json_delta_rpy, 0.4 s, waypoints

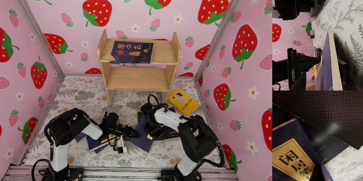R 213 -173 37, -8 -3 -100, -72 -69 8, 0. L 191 -75 66, -19 -95 -25, 7 24 -97, 36. Camera -120 -62 872, 64 0 -77, 1 -100 1

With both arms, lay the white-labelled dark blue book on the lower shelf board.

{"right": {"position": {"x": 4.8, "y": 2.8, "z": -1.0}, "rotation": {"roll": 1.5, "pitch": -1.5, "yaw": -0.1}}, "left": {"position": {"x": 1.5, "y": 0.9, "z": -3.7}, "rotation": {"roll": 0.8, "pitch": -0.9, "yaw": 0.9}, "grip": 0.23}}
